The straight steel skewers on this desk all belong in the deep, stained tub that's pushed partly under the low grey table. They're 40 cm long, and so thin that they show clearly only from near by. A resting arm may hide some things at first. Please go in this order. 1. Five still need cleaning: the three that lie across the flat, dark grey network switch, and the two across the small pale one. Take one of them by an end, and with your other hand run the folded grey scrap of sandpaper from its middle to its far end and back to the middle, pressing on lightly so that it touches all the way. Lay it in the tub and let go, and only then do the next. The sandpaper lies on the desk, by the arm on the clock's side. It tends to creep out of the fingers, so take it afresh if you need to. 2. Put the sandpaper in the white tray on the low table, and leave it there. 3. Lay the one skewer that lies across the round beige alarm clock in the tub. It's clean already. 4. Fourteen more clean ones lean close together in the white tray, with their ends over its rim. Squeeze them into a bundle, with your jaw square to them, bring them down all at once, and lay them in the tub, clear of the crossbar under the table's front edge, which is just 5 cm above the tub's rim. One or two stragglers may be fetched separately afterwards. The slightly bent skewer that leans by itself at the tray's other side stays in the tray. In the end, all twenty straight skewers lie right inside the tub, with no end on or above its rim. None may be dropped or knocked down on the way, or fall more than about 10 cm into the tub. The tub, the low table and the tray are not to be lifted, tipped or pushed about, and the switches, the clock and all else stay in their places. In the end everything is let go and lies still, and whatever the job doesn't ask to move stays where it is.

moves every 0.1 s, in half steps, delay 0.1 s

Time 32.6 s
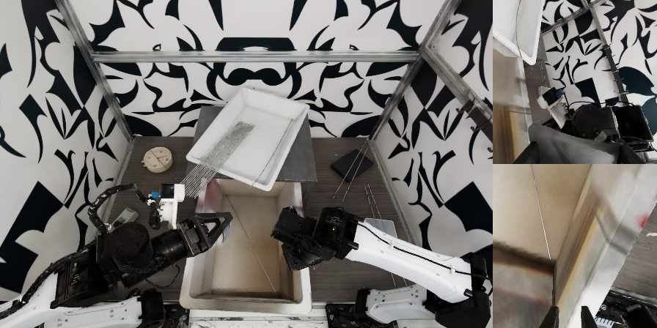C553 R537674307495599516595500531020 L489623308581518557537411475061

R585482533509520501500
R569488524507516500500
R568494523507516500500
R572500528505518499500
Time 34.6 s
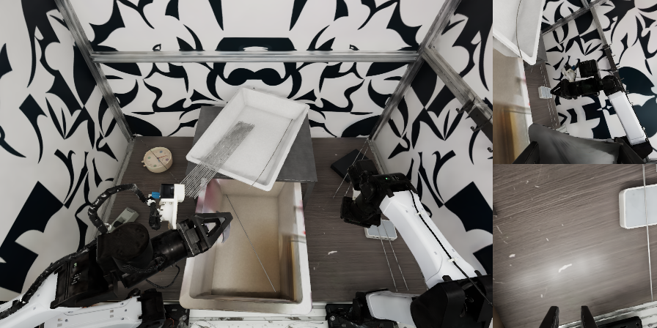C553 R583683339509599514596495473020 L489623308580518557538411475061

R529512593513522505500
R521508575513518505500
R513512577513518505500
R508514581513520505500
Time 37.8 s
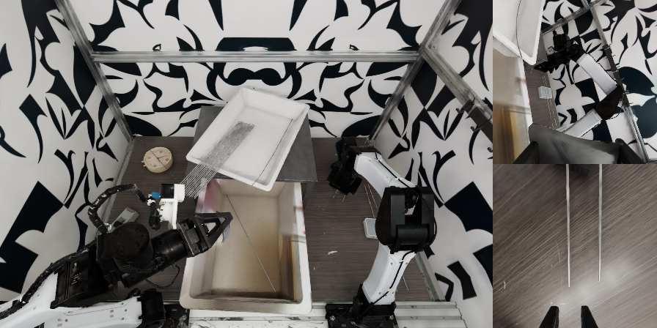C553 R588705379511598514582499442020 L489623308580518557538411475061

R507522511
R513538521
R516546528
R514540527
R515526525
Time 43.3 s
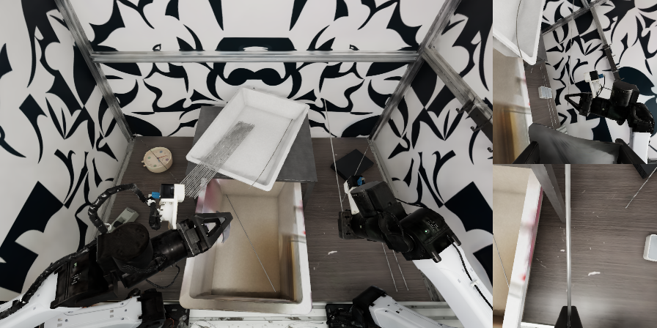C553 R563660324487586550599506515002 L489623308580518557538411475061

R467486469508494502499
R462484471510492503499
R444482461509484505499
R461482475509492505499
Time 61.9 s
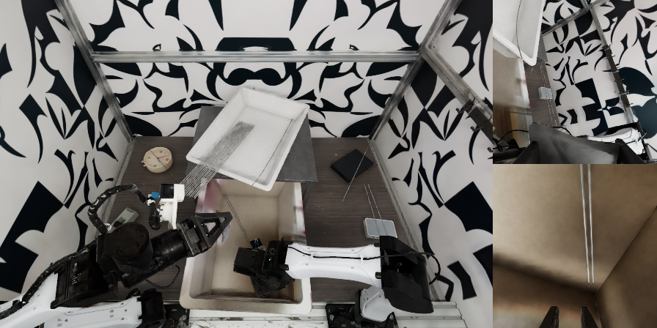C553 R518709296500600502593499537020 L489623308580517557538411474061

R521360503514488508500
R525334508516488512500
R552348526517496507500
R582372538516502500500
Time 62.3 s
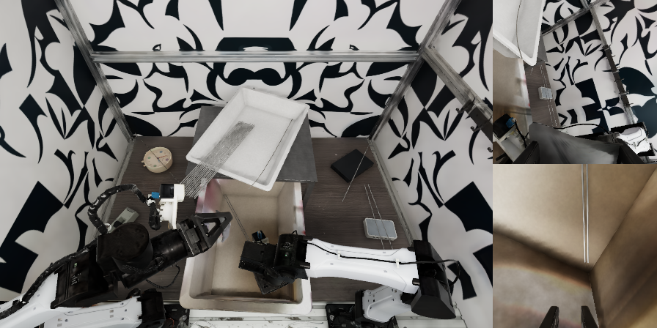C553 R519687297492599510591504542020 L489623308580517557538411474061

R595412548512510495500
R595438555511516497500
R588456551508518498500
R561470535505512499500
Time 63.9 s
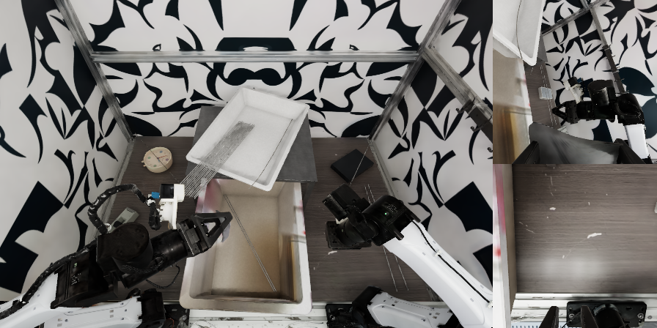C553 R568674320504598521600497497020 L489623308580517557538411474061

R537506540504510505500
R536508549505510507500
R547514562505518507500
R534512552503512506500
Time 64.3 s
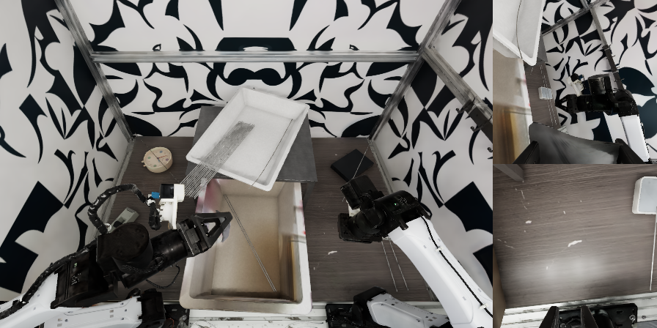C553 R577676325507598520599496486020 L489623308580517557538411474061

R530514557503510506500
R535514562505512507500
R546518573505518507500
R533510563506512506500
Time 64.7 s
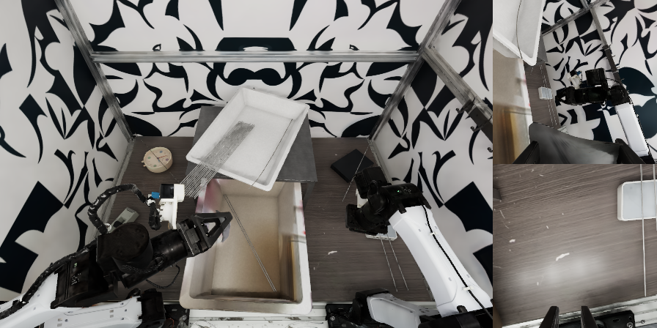C553 R585680332509598517597496476020 L489623308580518557538411474061

R528510567508512507500
R530508575510514506500
R538512589510520506500
R531504578513516505500
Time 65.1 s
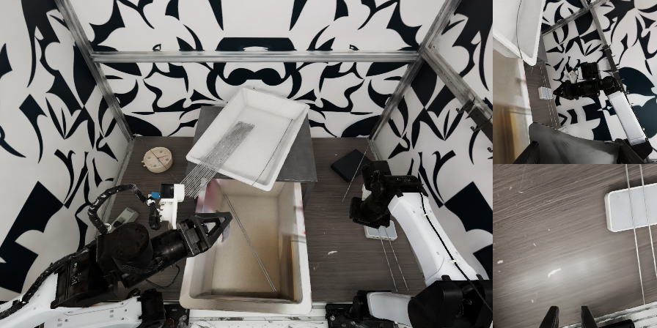C553 R591685340509599513595495468020 L489623308580518557538411474061

R522508582513514505500
R517514586513514505500
R520524597511518504500
R515518581513516505500
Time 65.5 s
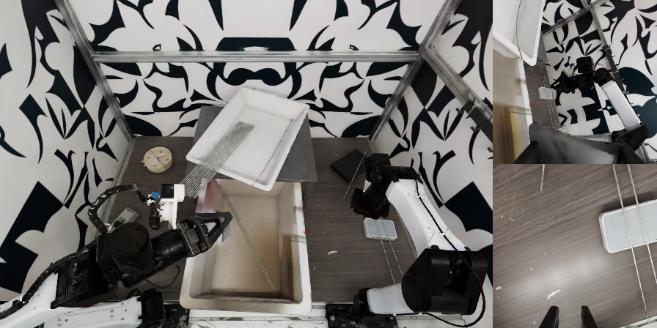C553 R595689348510599512593495463020 L489623308580518557538411474061

R508520581514518504500
R503520587514518504500
R500528595514518504500
R501524582512516503500
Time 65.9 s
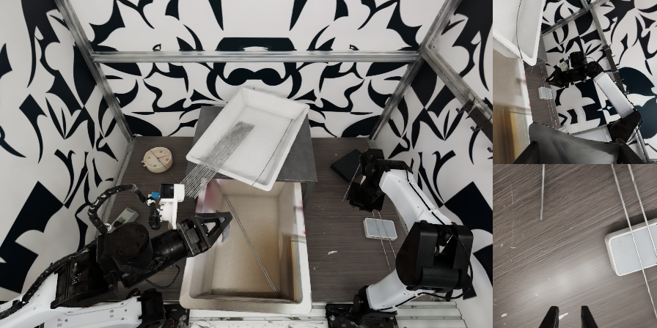C553 R596697359510599511590496456020 L489623308580518557538411474061

R500518572512514503500
R497510568512512503500
R496508567513510501500
R496510558511510502500
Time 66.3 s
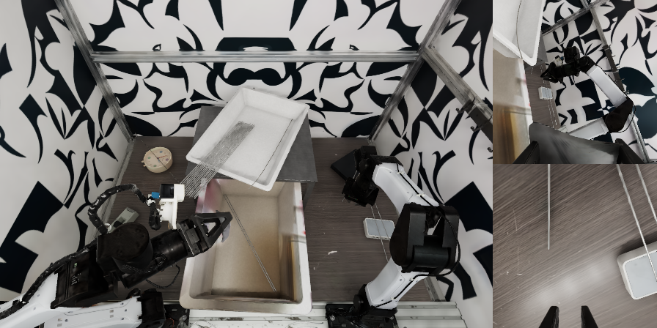C553 R596702366510599511587497451020 L489623308580518557538411474061

R497506549511508502500
R499502546511508502500
R500500544511506502500
R498500543509506501500
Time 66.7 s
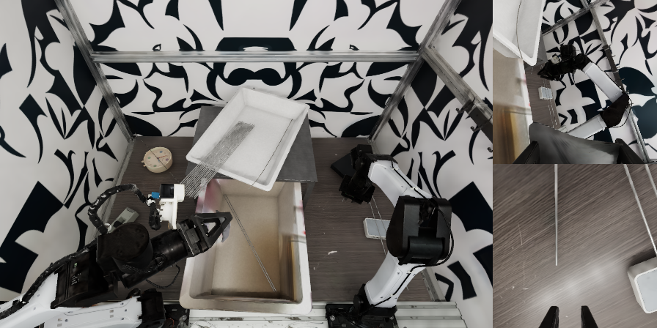C553 R596705369510599511586497449020 L489623308580518557538411474061

R498500543509506501500
R497500540509506501500
R499498534509506501500
R501494531509504501500
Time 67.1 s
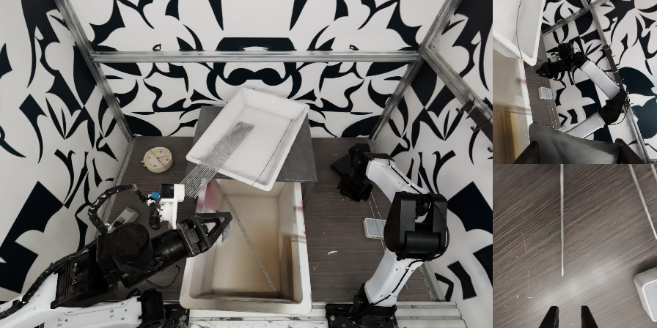C553 R595706372510599511586497448020 L489623308580518557538411474061

R500492528509504501500
R500490528509504501500
R501490526507504500500
R501490526507504500500
R500492521506502501500
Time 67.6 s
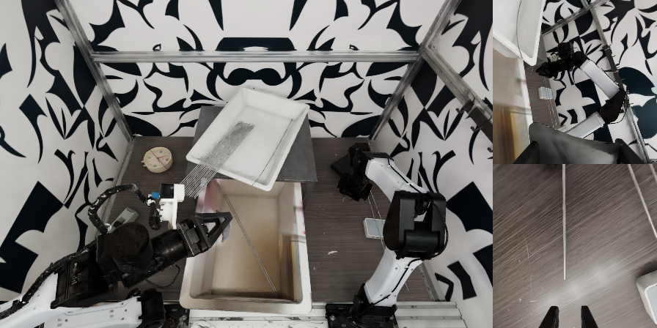C553 R596706374510599513585498447020 L489623308580518557538411474061

R498496511
R500500504
hold
hold
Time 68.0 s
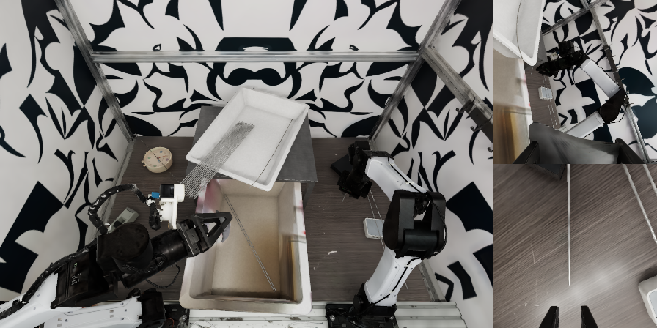C553 R596705375510598514585499447020 L489623308580518557538411474061

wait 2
R508520514
R514536524
R516544528
R515544522
R514532520
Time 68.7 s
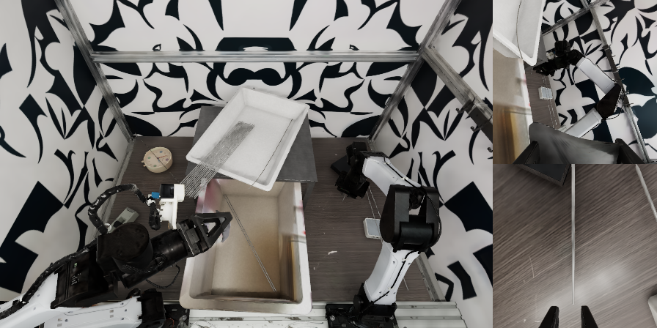C553 R597712378510599513584498446020 L489623308580518557538411474061

R512524519
R508522514
R507520508
R505520503
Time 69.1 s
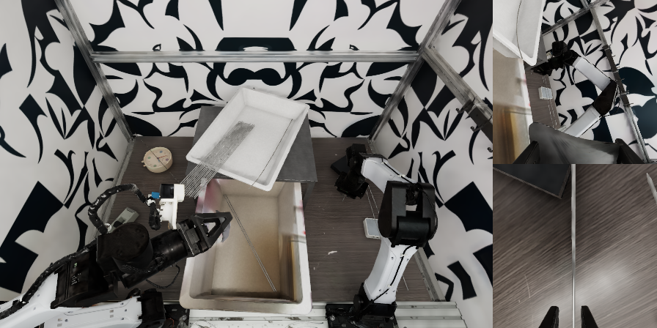C553 R598716381510598514584499446020 L489623308580518557538411474061

R504520500
R505524496
R503528490
R504526486
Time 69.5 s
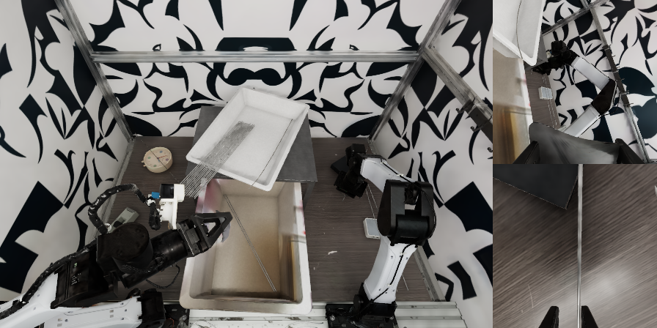C553 R598717383510598517584500446020 L489623308580518557538411474061

R503522483
R503518483495498501500
R503516483495498501500
R502514485
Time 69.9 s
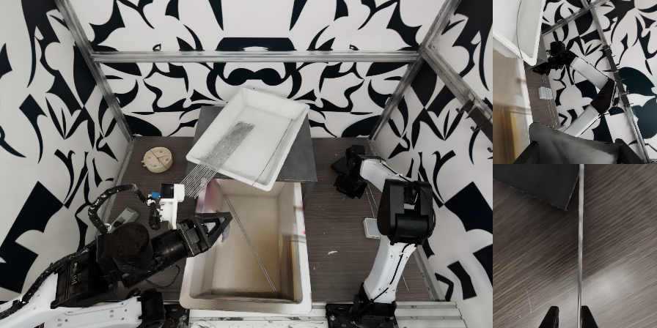C553 R598719382510598516585500447020 L489623308580518557538411474061

R502508489
R500504496
hold
hold
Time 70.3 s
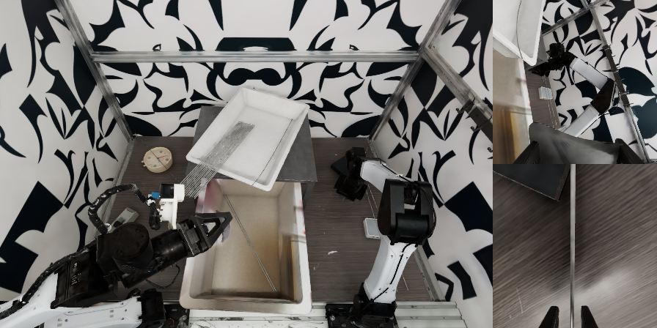C553 R598720381510598515585499447020 L489623308580518557538411474061

hold
R500500500500500500480
R500500500500500500480
R500500500500500500493
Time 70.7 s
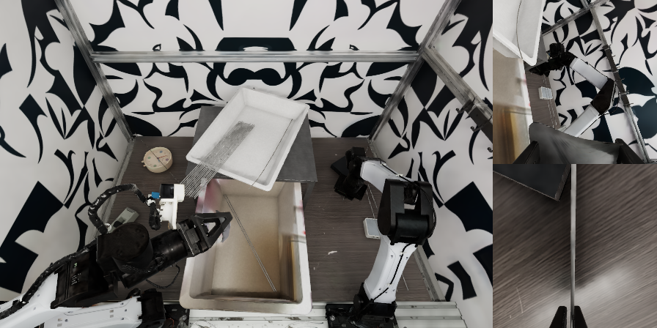C553 R598720381510598515585500447002 L489623308580518557538411474061

hold
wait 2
R499464486504500498499
R496428472507500495499
R491392460511498493499
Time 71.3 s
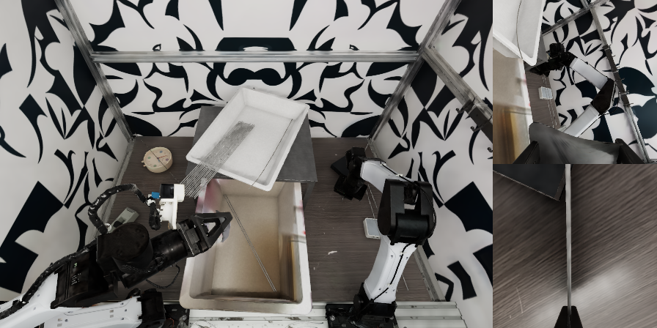C553 R598719379510599514585499447002 L489623308580518557538411474061

R488360456517496491499
R483344453522490490499
R474348441520484489499
R468360424516478488499
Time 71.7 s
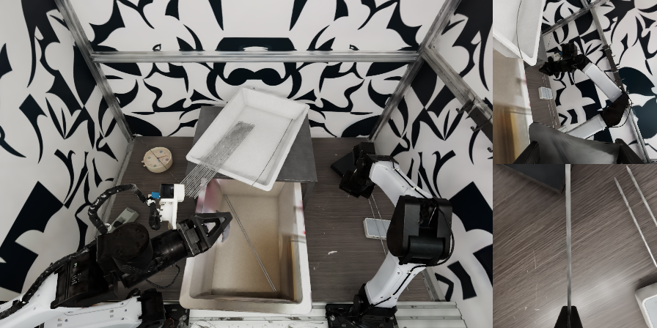C553 R596698374511596526587503450002 L489623308580518557538411474061

R469368415515476490499
R471378402515474490499
R474386394518472489499
R466400383518468489499
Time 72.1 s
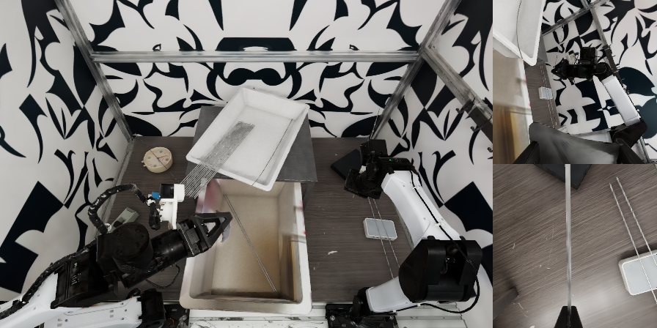C553 R591678361510592537592505462002 L489623308580518557538411474061

R461408380518466489499
R457430391514466492499
R455448407510470494499
R455464418507472495499
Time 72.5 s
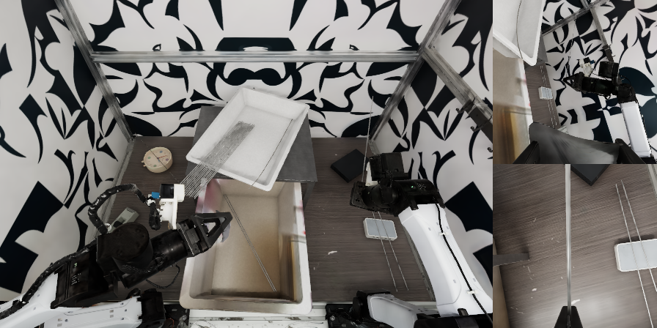C553 R584665345505587548598506480002 L489623308580518557538411474061

R469478442505480496499
R465480445506482497499
R459478444506480497499
R443476435508474498499
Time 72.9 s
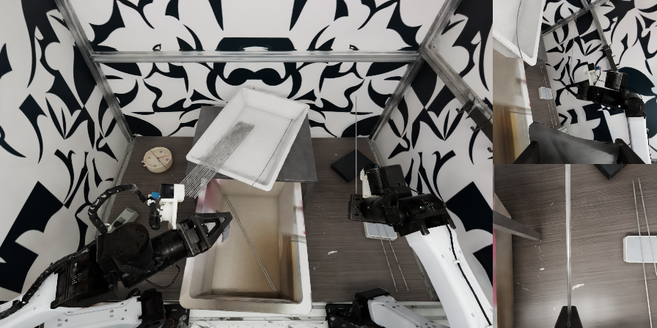C553 R576662336498587549600505495002 L489623308580518557538411474061

R465478449510486499499
R467480453509488501499
R462484455506488501499
R445484447506482501499
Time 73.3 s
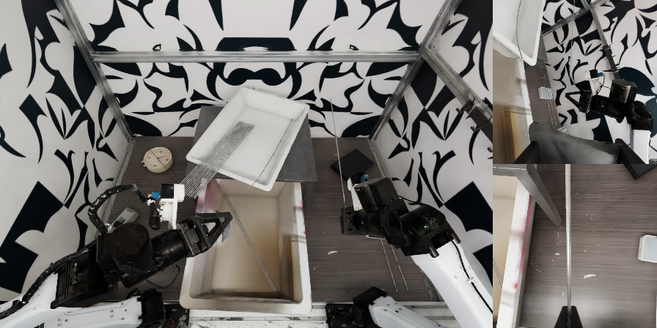C553 R566660327491586550599505510002 L489623308580518557538411474061

R462484462508490502499
R466482464509492505499
R463478464510492506499
R446478454509484508499
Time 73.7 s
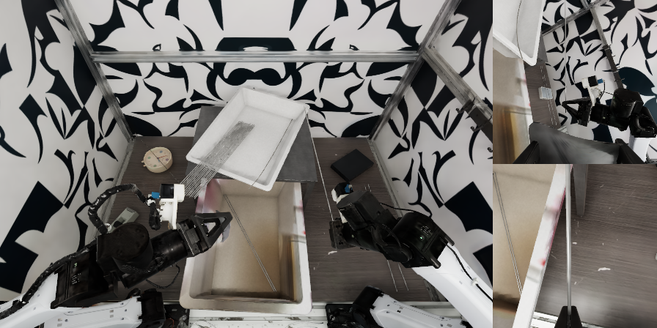C553 R557661320484586548597505524002 L489623308580518557538411474061

R463478469509492508499
R468478467509494508499
R468474460510492510499
R454472443509484512499
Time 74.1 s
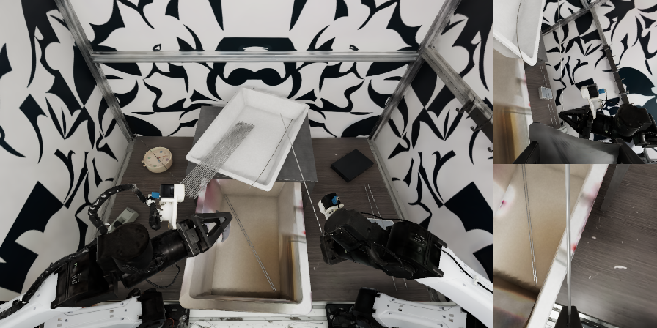C553 R548660311476585546593507537002 L489623308580518557538411474061

R471474462509492512499
R475472463509494512499
R475470455510490515499
R470468443510484515499
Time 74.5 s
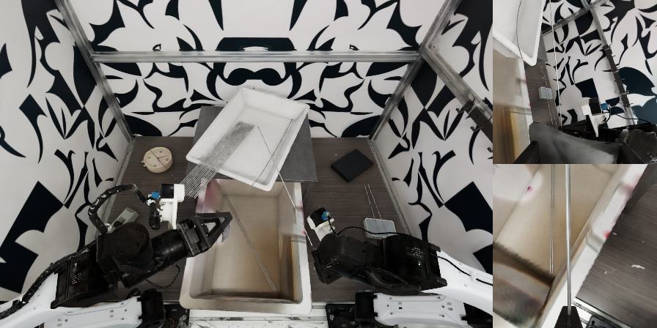C553 R542660301468584543587508549002 L489623308580518557538411474061

R479470460507492516499
R488468472507498516499
R492470477507498516499
R493468475507496516499
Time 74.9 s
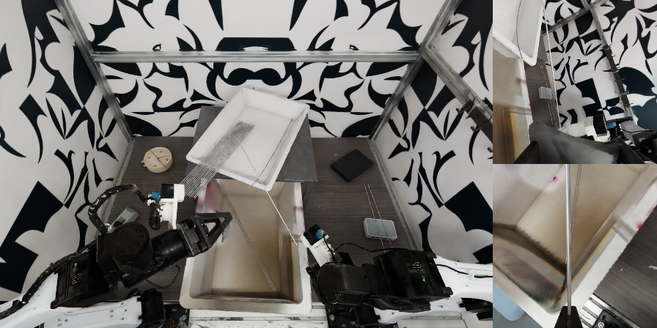C553 R538660293461583539581511558002 L489623308580518557538411474061

R493470480505498515499
R495470488505502515499
R498470492506502513499
R499472495506502513499
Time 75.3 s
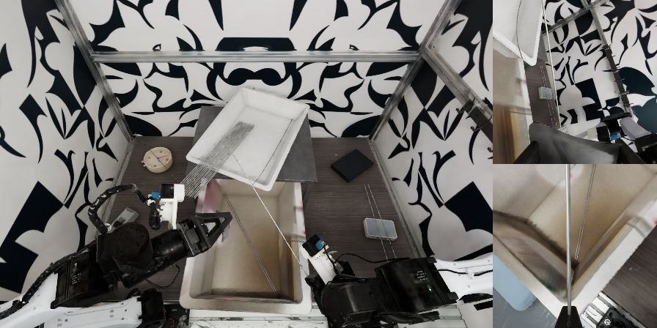C553 R537659288457582537577512562002 L489623308580518557538411474061

R498472496505502512499
R498472496505502512499
R498472496505500512499
R497472501505502512499
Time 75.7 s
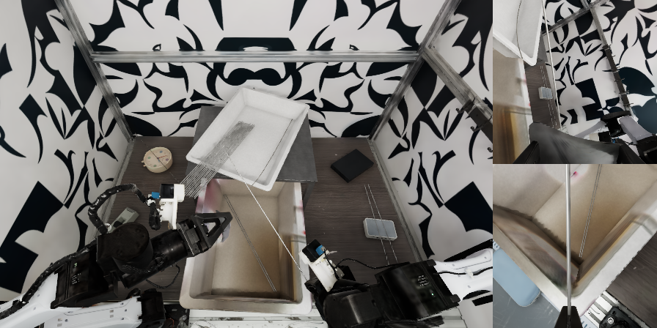C553 R537659285455582536575513564002 L489623308580518557538411474061

R499472506505504512499
R501474510505506512499
R501474510506506510499
R501474510506504510499
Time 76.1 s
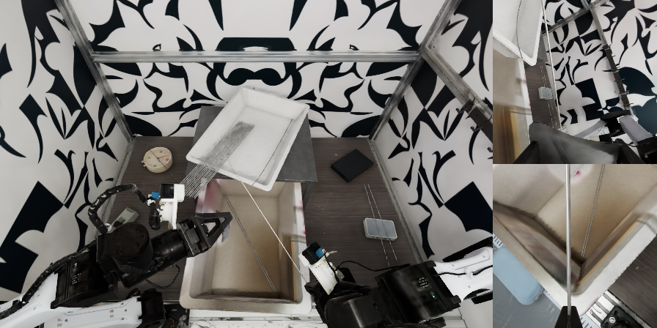C553 R536659284455582536575514564002 L489623308580518557538411474061

R500474512506504510499
R499478509504504509499
R500486507503504506499
R501494503
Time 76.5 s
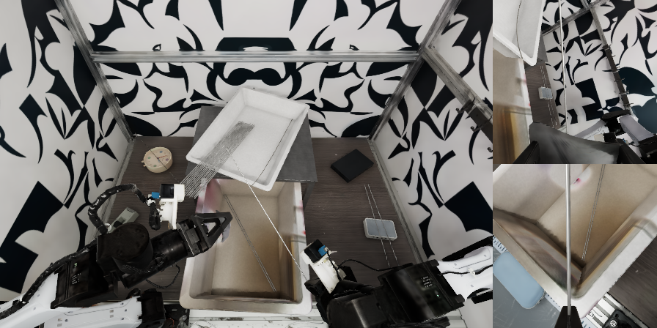C553 R536656285453579538576515563002 L489623308580518557538411474061

hold
hold
hold
hold
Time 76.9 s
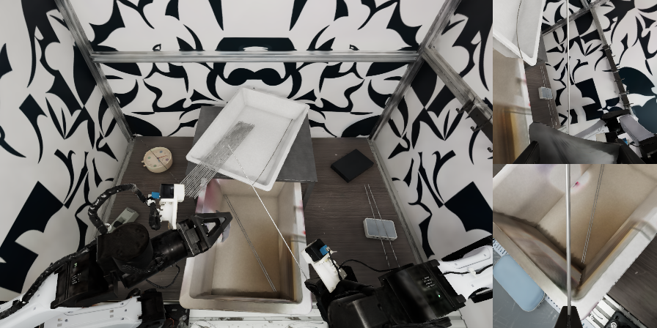C553 R536656286452579539576515563002 L489623308580518557538411474061

hold
L526514499
L554526499
L557528501
L567528509501496498500
L566518513501494494500
